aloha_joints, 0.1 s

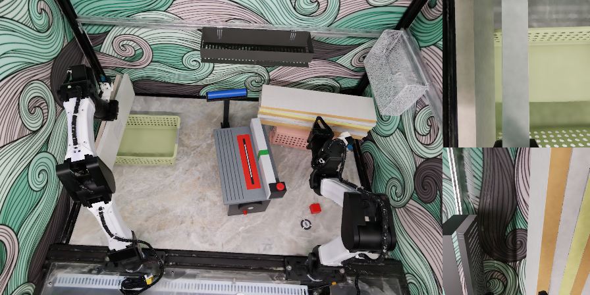R joints 1 93 38 53 5 90, 463 -310 231, 100 -6 -1, -1 0 -100, 29. L joints 19 115 121 -73 8 15, 447 425 234, 40 -1 -92, 1 -100 1, 15. Camera -122 28 1000, 51 0 -86, 4 -100 2
[0.328, 2.011, 2.111, -1.279, 0.134, 0.269, 0.16, 0.016, 1.617, 0.666, 0.925, 0.080, 1.575, 0.31]

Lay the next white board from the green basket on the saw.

[0.320, 2.011, 2.144, -1.237, 0.133, 0.260, 0.00, 0.016, 1.617, 0.666, 0.925, 0.080, 1.575, 0.32]
